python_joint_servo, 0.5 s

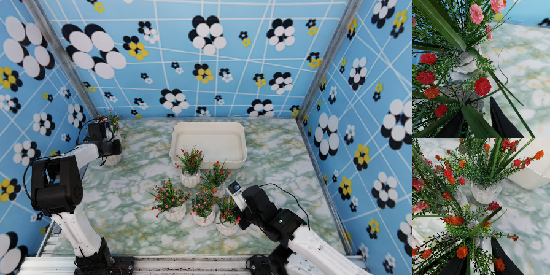R joints 40 41 26 -35 1 0, 179 -161 113, 50 39 -77, 62 -78 1, 34. L joints 10 109 70 -12 0 0, 479 386 83, 61 10 -78, 17 -99 0, 34. Camera -121 -57 882, 64 1 -77, 1 -100 -1
right.servo_j([0.693, 0.719, 0.459, -0.619, 0.017, 0.004])
right.gripper.move(0.034)
left.servo_j([0.172, 1.900, 1.226, -0.214, 0.004, 0.001])
left.gripper.move(0.034)

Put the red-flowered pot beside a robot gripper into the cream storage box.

right.gripper.move(0.033)
left.servo_j([0.170, 1.883, 1.253, -0.255, 0.001, -0.002])
left.gripper.move(0.000)
